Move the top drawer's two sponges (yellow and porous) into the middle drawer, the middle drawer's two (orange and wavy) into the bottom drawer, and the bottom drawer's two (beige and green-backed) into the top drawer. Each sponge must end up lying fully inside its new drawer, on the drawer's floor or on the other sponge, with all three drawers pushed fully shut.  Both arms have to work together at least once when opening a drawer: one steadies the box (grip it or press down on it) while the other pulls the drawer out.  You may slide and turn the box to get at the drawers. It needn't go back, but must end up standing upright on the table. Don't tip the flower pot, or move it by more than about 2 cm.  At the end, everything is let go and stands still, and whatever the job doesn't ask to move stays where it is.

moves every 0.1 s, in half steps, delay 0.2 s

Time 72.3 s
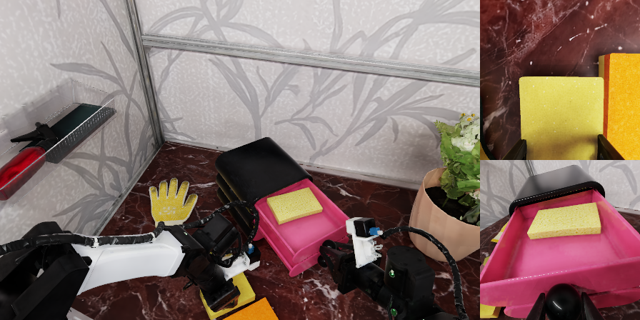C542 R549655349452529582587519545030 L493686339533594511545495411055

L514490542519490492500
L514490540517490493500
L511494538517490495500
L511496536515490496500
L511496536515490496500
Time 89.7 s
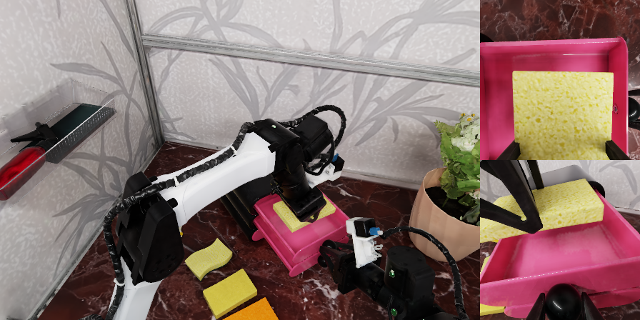C542 R549655349451529582587519545030 L532643364532593517547500412062

R477500536 L440470466506498492500
R468498553 L425482457505498494500
R473498550 L441476469507498494500
R468498555 L443472471508498491500
R462498563 L440474467508498491500
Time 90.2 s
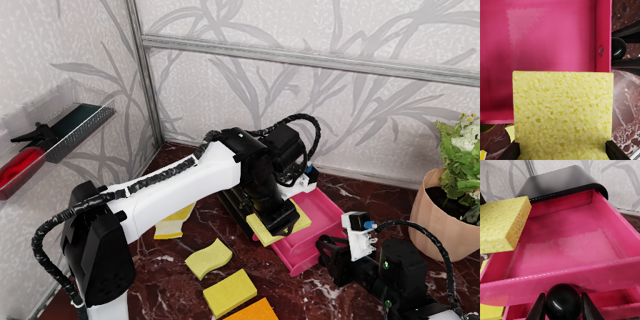C542 R547655354451530582587519545030 L518641356531593517548500412062

R454496578 L425484457505498494500
R462498561 L440480467505500494500
R462498561 L448480471504500493500
R457498567 L447486470503500495500
R450496579 L439494462
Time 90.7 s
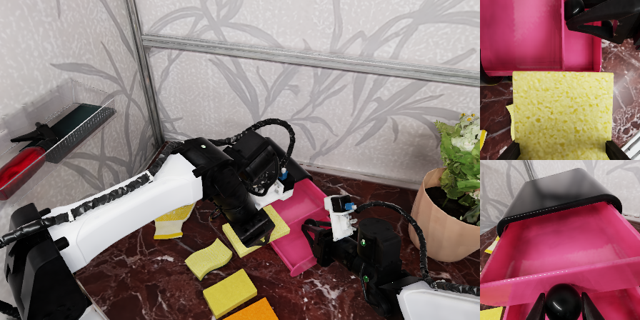C542 R541655365451530582587519546030 L507638350534592519549500413062

R449496582 L454490472
R450498577 L473488481
R454498570 L487494491
R458498562 L491500492
R470498540 L491500492
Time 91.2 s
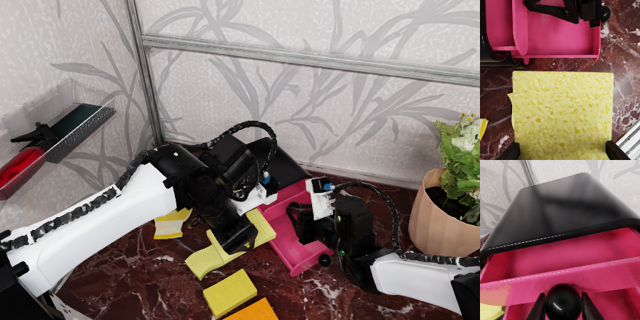C542 R532655379451530581587519546030 L501638346535592520549500413062

R480498525 L491500492
R487500512502504499522 L492496494
R489500512502504499522 L493494496
R491502511502504499514 L495494497
R495506512500506500500
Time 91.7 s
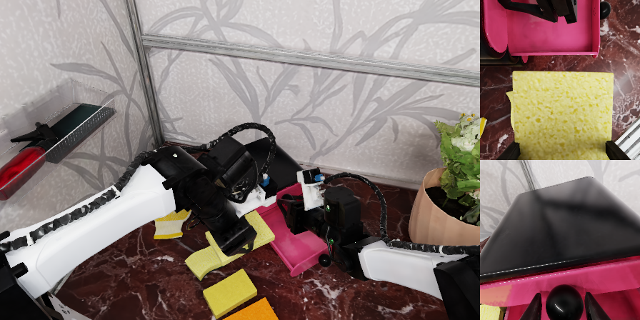C542 R529654383450530581586519547051 L500638346535592520549500413062

R499510511499508498500
R502514508498506499500
R519506480
R537494454
R537492449
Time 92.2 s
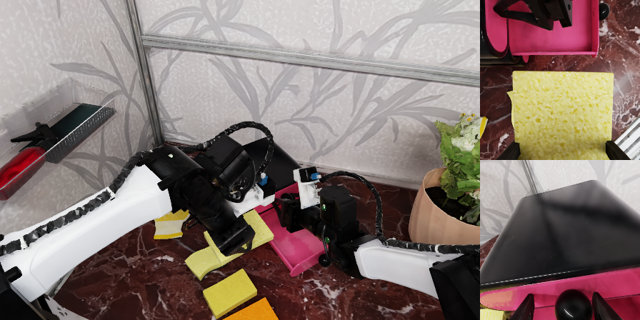C542 R528653384450529582587520546051 L500637345535591520549500413062

R545472439
R545454435507502502500
R556462421506502500500
R546470445
R546478445
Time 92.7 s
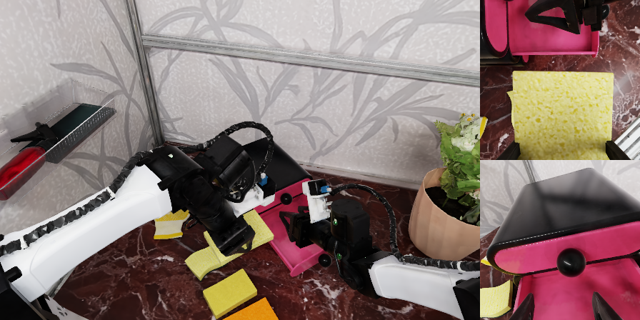C542 R534654371451532581587520545051 L500637345535591520549500413062

R547488438
R556496419
R543488440
R539484441506496500500
R541490434506496500500
